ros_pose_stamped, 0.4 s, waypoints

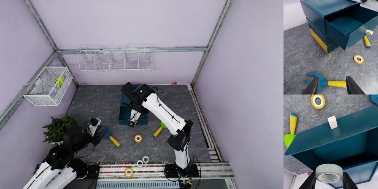R 285 -42 260, 27 5 -96, 32 94 14, 45. L 193 168 208, 69 -54 -48, -61 -79 1, 45. Camera -115 -65 899, 64 0 -77, -1 -100 -1
right_pose: {position: {x: 0.2848, y: -0.0424, z: 0.2599}, orientation: {x: 0.173, y: 0.975, z: 0.050, w: 0.130}}
right_gripper: {position: 0.0450}
left_pose: {position: {x: 0.1933, y: 0.1683, z: 0.2076}, orientation: {x: 0.816, y: -0.274, z: 0.481, w: 0.167}}
left_gripper: {position: 0.0449}

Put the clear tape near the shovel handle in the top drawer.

right_pose: {position: {x: 0.2958, y: -0.0336, z: 0.2619}, orientation: {x: 0.164, y: 0.977, z: 0.059, w: 0.124}}
right_gripper: {position: 0.0000}
left_pose: {position: {x: 0.1932, y: 0.1682, z: 0.2074}, orientation: {x: 0.816, y: -0.274, z: 0.481, w: 0.167}}
left_gripper: {position: 0.0458}
